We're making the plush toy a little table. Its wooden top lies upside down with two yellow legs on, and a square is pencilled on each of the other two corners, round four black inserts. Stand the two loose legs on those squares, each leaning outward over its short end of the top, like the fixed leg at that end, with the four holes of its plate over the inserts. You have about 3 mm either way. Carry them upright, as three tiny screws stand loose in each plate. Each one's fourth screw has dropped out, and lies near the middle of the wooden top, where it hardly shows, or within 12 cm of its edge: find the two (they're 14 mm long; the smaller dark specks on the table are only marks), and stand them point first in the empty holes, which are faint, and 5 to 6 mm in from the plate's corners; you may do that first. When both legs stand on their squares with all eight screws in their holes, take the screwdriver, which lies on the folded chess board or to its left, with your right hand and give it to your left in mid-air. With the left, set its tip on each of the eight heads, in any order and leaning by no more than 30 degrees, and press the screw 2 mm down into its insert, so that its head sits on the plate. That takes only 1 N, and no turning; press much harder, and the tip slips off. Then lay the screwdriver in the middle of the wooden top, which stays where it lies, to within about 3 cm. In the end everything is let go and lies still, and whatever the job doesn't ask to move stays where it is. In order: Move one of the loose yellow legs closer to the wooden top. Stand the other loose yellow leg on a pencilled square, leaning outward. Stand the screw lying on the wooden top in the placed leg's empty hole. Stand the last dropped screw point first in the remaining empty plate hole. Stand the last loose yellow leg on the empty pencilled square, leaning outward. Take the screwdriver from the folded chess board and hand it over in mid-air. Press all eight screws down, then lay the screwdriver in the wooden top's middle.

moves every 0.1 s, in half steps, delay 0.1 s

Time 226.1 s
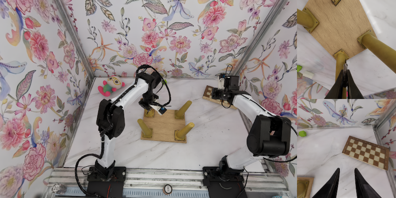C552 R601677397504572569600501493036 L495680369509600501434507425009

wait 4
L502500502
L504500504
L503500506
L502500504
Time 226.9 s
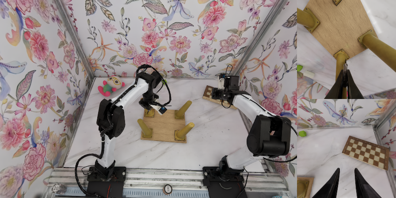C552 R601677397504572569600501493036 L496679370509600501434507425009

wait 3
L497496492
L495492485
L494488475496500502492
L494484465492498501492
L505480454484498496492
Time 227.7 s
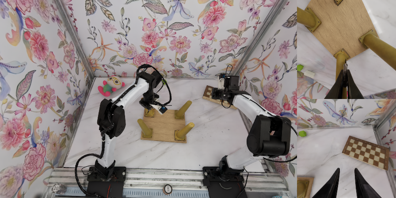C552 R601677397504572569600501493036 L496679370509600501434507425009

L516474445477498492492
L541466468482502480492
L561466494487504473492
L558482524496506476492
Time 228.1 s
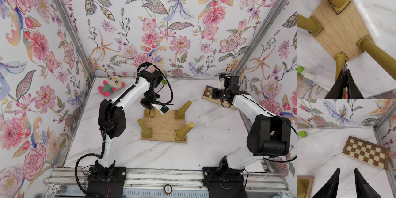C552 R601677397504572569600501493036 L501674368516599498435509425009

L544498537502506484492
L527502531505506492492
L515502532508506497492
L505504531508506503492
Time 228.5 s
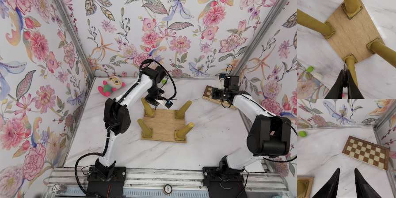C552 R601677397504572569600501493036 L507674374521598501435515426009

L497506530509504507492
L491510527507504509492
L488510517503502508492
L484508514501502508492
